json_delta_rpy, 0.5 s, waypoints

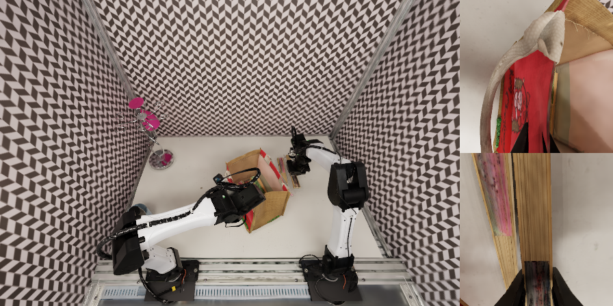R 423 -249 46, 10 0 -100, 3 -100 0, 26. L 236 45 193, 69 -10 -71, 42 -75 52, 12. Camera -114 70 872, 64 1 -77, 0 -100 -1

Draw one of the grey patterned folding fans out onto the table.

{"right": {"position": {"x": 7.3, "y": -1.9, "z": -25.2}, "rotation": {"roll": -0.1, "pitch": -1.0, "yaw": -1.0}, "grip": 0.00}, "left": {"grip": 0.00}}
